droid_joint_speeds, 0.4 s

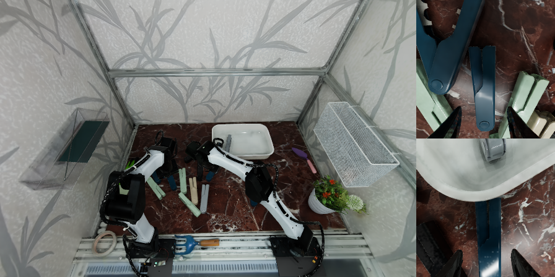R joints 50 145 134 -75 25 81, 374 34 59, 35 -22 -91, -52 -85 1, 53. L joints -9 96 65 -50 -5 -33, 321 266 67, 15 6 -99, 41 -91 0, 53. Camera -121 61 882, 64 0 -77, -1 -100 -1

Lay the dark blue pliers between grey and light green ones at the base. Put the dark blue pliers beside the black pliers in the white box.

[0.00, 0.00, 0.00, 0.00, 0.00, 0.00, 0.43, 0.00, 0.01, 0.01, -0.01, 0.00, 0.00, 0.44]
